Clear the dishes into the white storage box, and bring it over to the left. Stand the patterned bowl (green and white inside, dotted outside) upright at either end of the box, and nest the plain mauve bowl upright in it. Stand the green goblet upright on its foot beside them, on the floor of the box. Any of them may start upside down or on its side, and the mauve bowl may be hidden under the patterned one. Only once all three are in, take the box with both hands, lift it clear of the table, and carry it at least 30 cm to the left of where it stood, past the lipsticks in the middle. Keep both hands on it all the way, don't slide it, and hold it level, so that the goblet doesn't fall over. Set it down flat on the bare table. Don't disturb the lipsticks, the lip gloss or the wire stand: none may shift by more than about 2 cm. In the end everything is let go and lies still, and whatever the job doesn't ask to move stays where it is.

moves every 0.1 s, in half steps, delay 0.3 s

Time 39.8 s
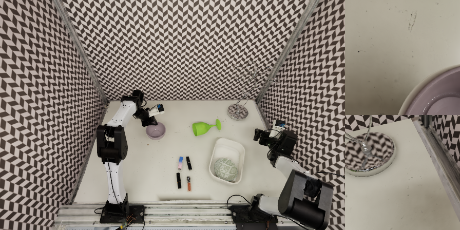C550 R627686373516544589597512477094 L479692389551585509527493404008

L572456454506500499493
L570460453
L572460457507498498493
L571460458507498498493
L572460461507498498493
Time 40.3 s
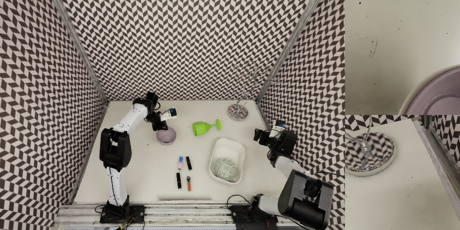C550 R627686373516544589597512477094 L495688379549587505523493403008

L572460461506498495493
L572458461506498495493
L573456462508496493493
L573452462509496492493
L576448465512496491493
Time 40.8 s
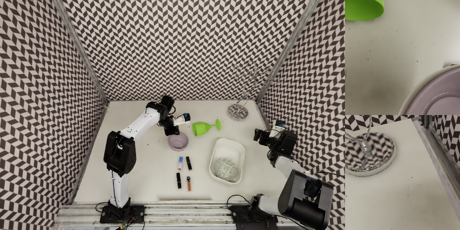C550 R627686373516544589597512477094 L511687369548588502519492402008

L577446468512496491493
L579442472511496488493
L581440476512496487493
L582448477511496488493
L584460475508496489493
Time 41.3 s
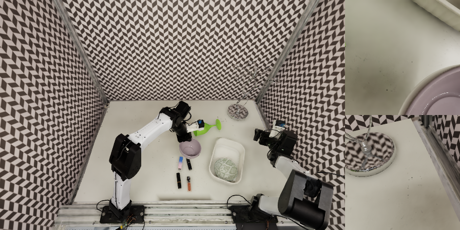C550 R627686373516544589597512477094 L526685359547588501517492402008

L585470476507496490493
L585480476504496491493
L587482478504496491493
L587480478504496491493
L588482479506496489493
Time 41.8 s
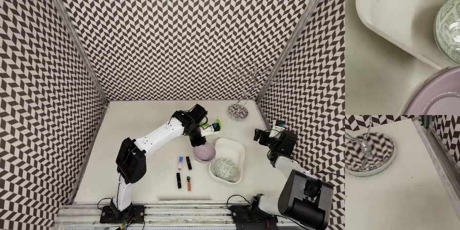C550 R627686373516544589597512477094 L542681351549587503514495401008

L583484480504496488493
L572488484503496490493
L562488491503496490493
L553488500504496488493
L543488502504496488493
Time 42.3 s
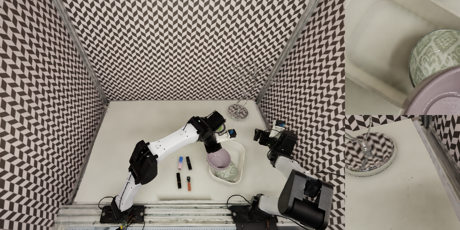C550 R627686373516544589597512477094 L558682343550586502512495401008

L539488504504498488493
L538486506507498488493
L537482508507498488493
L535480506507498488493
L536480509505498486493
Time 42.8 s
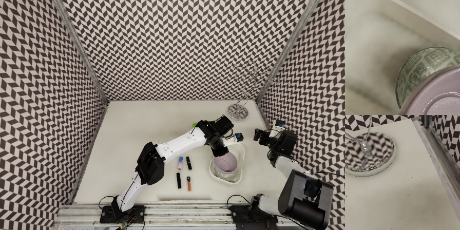C550 R627686373516544589597512477094 L565685341550586501513493401008

L534480508505498486493
L531480508505498486493
L526478509505498486493
L523474510507500488493
L522474511507500488493
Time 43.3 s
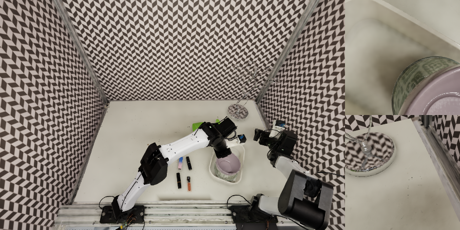C550 R627686373516544589597512477094 L568687340551586501513493401008

L519474512507500488493
L519474512507500488493
L516476509506500489493
L512480507504500491493
L506484505502500494493
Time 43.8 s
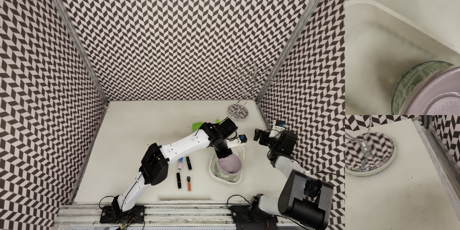C550 R627686373516544589597512477094 L569686341553585501513494401008

L503488502
L500490500
L498494499
L498496499
hold
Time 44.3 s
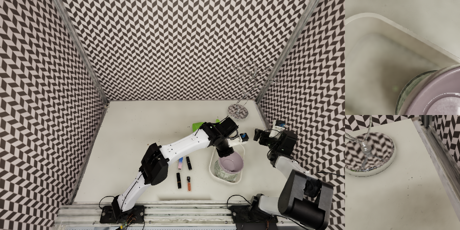C550 R627686373516544589597512477094 L571684342556583503512496401008

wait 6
L497502498
hold
hold
hold
L508508503504500495493
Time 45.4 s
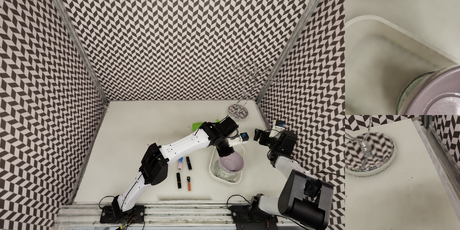C550 R627686373516544589597512477094 L571684342556583503512495401008

L516516509507500490493
L514540511507500490493
L510552510507500490493
L507548508507500490493
L507534508508500489493
L510516507508500489493
L511496508510500487493
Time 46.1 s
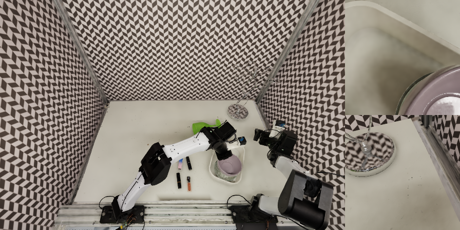C550 R627686373516544589597512477094 L571697341554584502512494401008

L507492508508500489493
L502496504506500492493
L498500503
L497502500502500497493
L497504500
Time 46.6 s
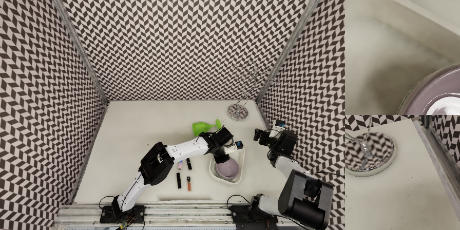C550 R627686373516544589597512477094 L571702341556583503512495401008

L496504499503500500493
L494508498
L492510497
L493510500
L493510500
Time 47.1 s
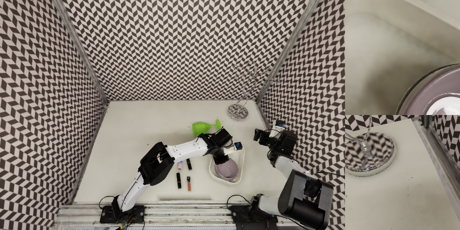C550 R627686373516544589597512477094 L571704341556583503512495401008

L493510500
L493510500
L493510500
L493510500
L493510500
L493510500
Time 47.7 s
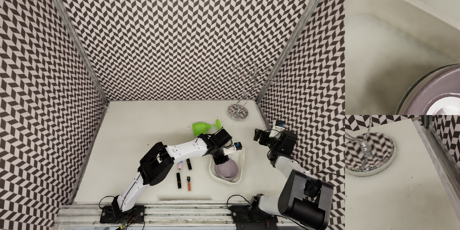C550 R627686373516544589597512477094 L571704341557582503512496401008

L493508500
L493510500
L493508500
L493508500
L494508498
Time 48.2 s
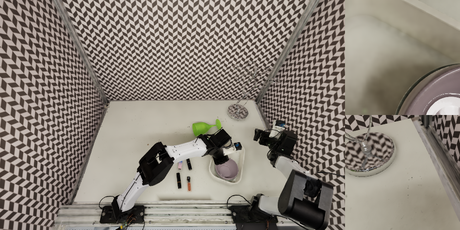C550 R627686373516544589597512477094 L570704341558582504512496401008

L494508498
L496508499
L494508501
L494508501
L494508501
L496508499
L496506499
L496508499
L496506499
L496506499
L496506499
L497506498
L498504499
L502500501500500500493
L500500503500500500515
L502500501500500500515
L502500501500500500513
L506496502
L508496503
L508496503
R485498504498494496500 L503482502
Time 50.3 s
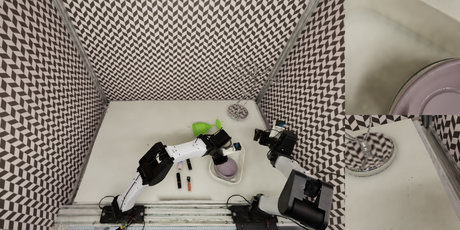C550 R627686373516544589597512477094 L569704341556583504513496401022

R469494504494490491500 L499468502
R443490510490482483500 L492444501
R422484511486474475500 L484418501
R439484512488478476500 L486414502503500492500
R444484511488480473500 L481396508502498487500
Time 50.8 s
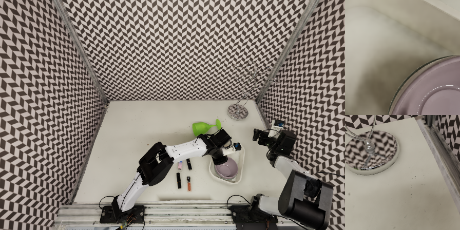C550 R622686373512545588598509482094 L568704340554584503512495401022

R443490510486480472500 L476380515503494480500
R445492506486482475500 L479388514501494478500
R450490507488482476500 L470390513496492475500
R454490508488484476500 L461404506489490474500
R448490509488482473500 L450414503485488474500
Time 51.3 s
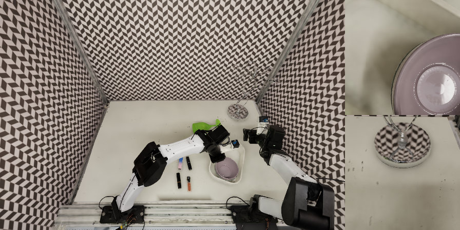C550 R607685376503550586600495499094 L562692341554584504515495401022

R446492509488480473500 L449410504483486472500
R448498509486480472500 L449402504484486468500
R451504508485480474500 L453400502485486466500
R451508508483480472500 L452402501485488466505
R451510508483480472500 L453402502485488466505
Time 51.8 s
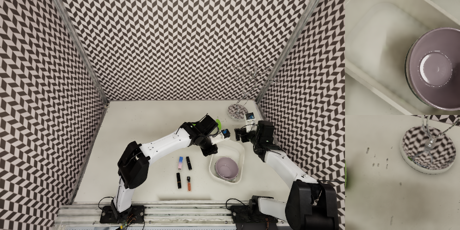C550 R596682378499555584597481514094 L551680344560580504523487404022

R452510507483480472500 L454404501485490466500
R452510507483480472500 L450406500487490468500
R455510506483480472500 L450406497487492468500
R455512506483480472500 L450408497487492468500
R455512506483478472500 L448408496487492468500
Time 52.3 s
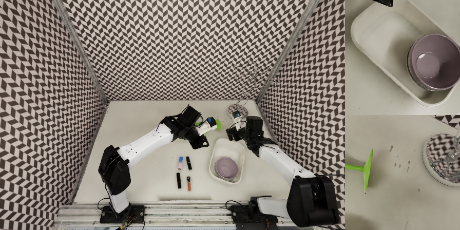C550 R584683380495561579590469530094 L538666346570571505531475408026

R456514505483478472500 L448410496488494469500
R456514505483478472500 L446412495488494469500
R452516504483476470500 L446410495490496470500
R446518505480472467500 L446410492490496470500
R460516503483478472500 L466424489492500474500
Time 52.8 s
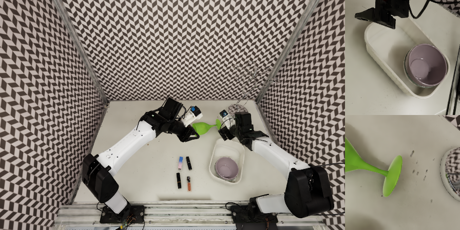C550 R574683382493568573579459545094 L526652349578562507536464414026

R462518501482476471500 L487438488498502479500
R460520500480474467500 L502450487503506482500
R448522503478470463500 L507454488505506484500
R444524501477466460500 L507456490506506485500
R452526497476466459500 L508456493508504486500
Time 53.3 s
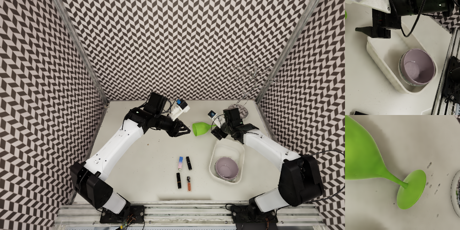C550 R565685384493574567566453559094 L518646349582557507538456419026

R458528496476466459500 L506456495509504484500
R461528496477466458500 L505458496510504487500
R463528492475464456500 L506466499508502489500
R467528490474464455500 L505480504506502492500
R474526488474466458500 L502494507
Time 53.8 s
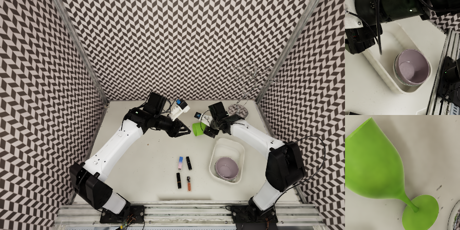C550 R551686387495582557538449577094 L518643347584554505534454418026

R488526486478474466500 L501504506
R493526482477476468500 L499506504
R496524485478476469500 L500508503
R491522488480476470500 L499508502
R496522485484482475500 L499508502
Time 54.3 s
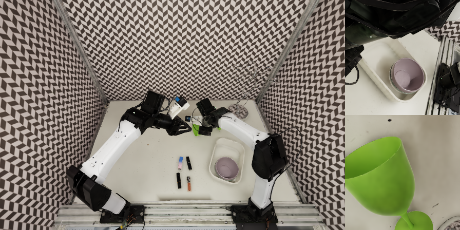C550 R545688388501587549513451586094 L519640348586550506532455416026

R498522483480480473500 L499508502
R496522485480476470500 L500508500
R494520488480476470500 L500508500
R499522482478474469500 L500508500
R503522480478474466500 L500508500
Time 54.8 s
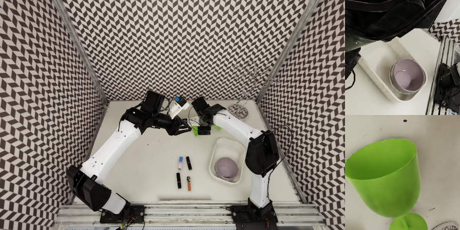C550 R542689389506590544497456590094 L518640348586550506532455416026

R507520480480480473500 L500508500
R510520480484486478500 L500508500
R513522480485492484500 L500508500
R510520483488494486500 L500506500
R508518486490496490500 L500504500
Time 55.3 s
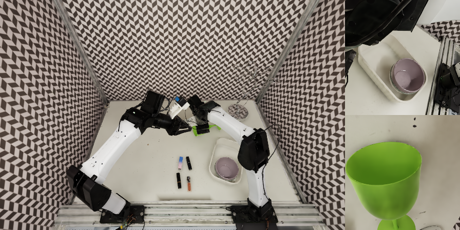C550 R540689389511591540481462591094 L518640348586550506532455416026

R507518488490496490500 L502504501
R504516491492498491500 L500504500
R503510492495498494500
R501504496
hold
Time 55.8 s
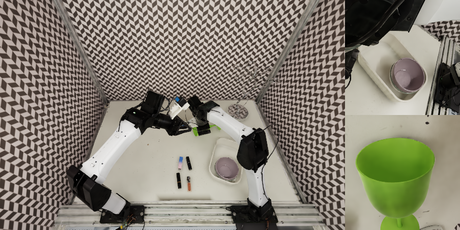C550 R541691387514592536478467592094 L518640348586550506532455417026

hold
hold
hold
R504522511
R510544520
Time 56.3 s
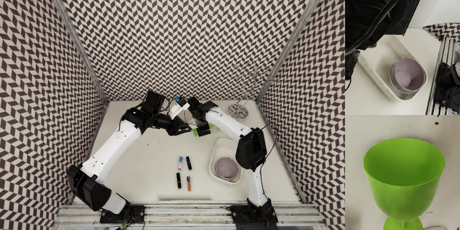C550 R541692387516592535477469592094 L518640348586550506532455416026

R514568528
R516582529
R514568528
R511558526
R506544525
R506544522
R508544519
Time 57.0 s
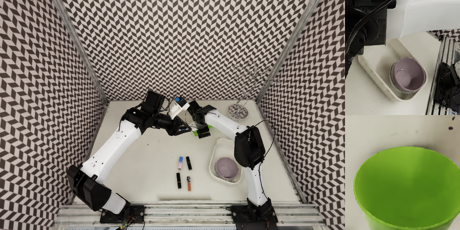C550 R543703390517592535476469592094 L518640348586550506532455417026

R508540513
R507534510
R506532509
R506534509
R507536510
